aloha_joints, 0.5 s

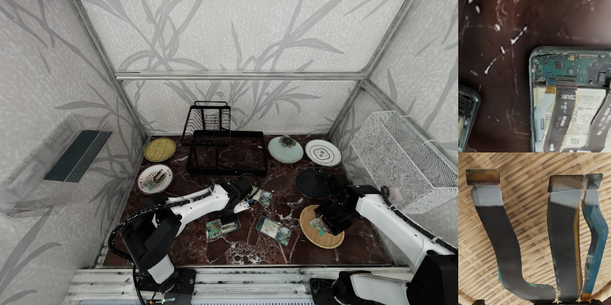R joints 6 79 51 -62 0 66, 211 -283 76, -1 0 -100, -87 -49 1, 59. L joints -43 98 63 -53 -7 24, 232 113 51, 11 7 -99, -92 -38 -13, 0. Camera -42 80 795, 64 4 -77, 6 -100 0
[-0.753, 1.713, 1.103, -0.929, -0.124, 0.418, 0.00, 0.098, 1.385, 0.888, -1.086, 0.003, 1.156, 0.63]

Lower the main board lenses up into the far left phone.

[-0.752, 1.694, 1.129, -0.956, -0.125, 0.416, 0.00, 0.098, 1.385, 0.888, -1.086, 0.003, 1.156, 0.56]
